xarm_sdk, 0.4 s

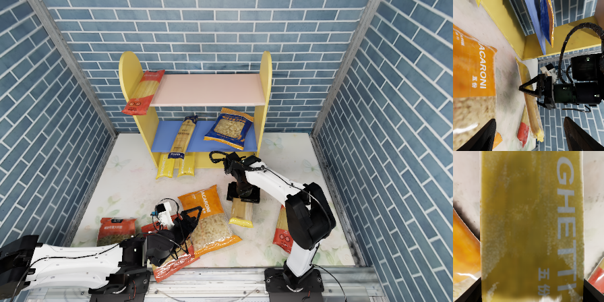R 272 -137 94, 3 -2 -100, -14 -99 1, 78. L 178 38 172, 80 -54 -27, 8 -35 93, 74. Camera -123 -65 881, 64 -1 -77, -1 -100 0
right.set_servo_cartesian([272.1, -137.0, 93.7, 179.3, -2.0, -7.7])
right.set_gripper_position(715)
left.set_servo_cartesian([177.5, 37.9, 172.4, 106.2, -13.7, 52.2])
left.set_gripper_position(677)

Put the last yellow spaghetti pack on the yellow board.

right.set_servo_cartesian([264.0, -105.0, 122.2, 179.5, -6.9, -32.4])
right.set_gripper_position(339)
left.set_servo_cartesian([124.6, 0.0, 152.8, 100.6, 0.1, 57.3])
left.set_gripper_position(687)
